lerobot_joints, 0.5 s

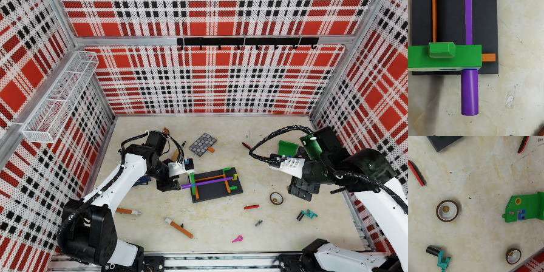R joints 29 65 88 -86 6 -46, 205 -216 304, 45 11 -88, 86 -33 40, 90. L joints -14 84 65 -59 26 62, 263 163 145, 8 -46 -89, -98 -19 1, 45. Camera -121 64 886, 64 -1 -77, -1 -100 0
{"right_j1.pos": 28.7, "right_j2.pos": 65.3, "right_j3.pos": 87.9, "right_j4.pos": -85.6, "right_j5.pos": 6.2, "right_j6.pos": -46.2, "right_grip.pos": 100, "left_j1.pos": -13.7, "left_j2.pos": 83.7, "left_j3.pos": 64.7, "left_j4.pos": -59.3, "left_j5.pos": 25.7, "left_j6.pos": 61.6, "left_grip.pos": 49}

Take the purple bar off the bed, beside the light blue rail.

{"right_j1.pos": 28.7, "right_j2.pos": 65.3, "right_j3.pos": 87.9, "right_j4.pos": -85.6, "right_j5.pos": 6.2, "right_j6.pos": -46.2, "right_grip.pos": 100, "left_j1.pos": -17.4, "left_j2.pos": 86.6, "left_j3.pos": 57.9, "left_j4.pos": -46.5, "left_j5.pos": 24.9, "left_j6.pos": 56.9, "left_grip.pos": 49}
